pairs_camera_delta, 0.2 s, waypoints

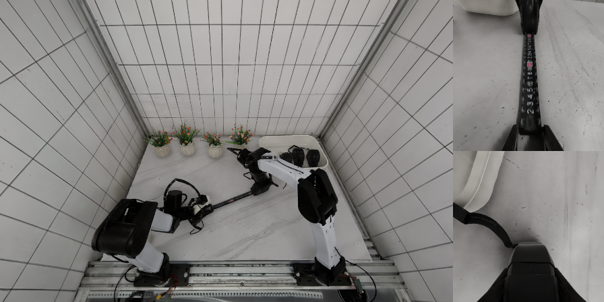R 186 162 831, 36 51 78, 38 69 -62, 45. L -79 273 793, 83 3 56, 38 71 -60, 23. Camera 796, 0 -65 -76

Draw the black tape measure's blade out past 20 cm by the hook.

R: position x=-4 y=-1 z=+5 rotation rx=+0.5 ry=-1.2 rz=+0.8 grip=-16 | L: position x=-6 y=+7 z=-3 rotation rx=-0.6 ry=-0.8 rz=+0.5 grip=-13
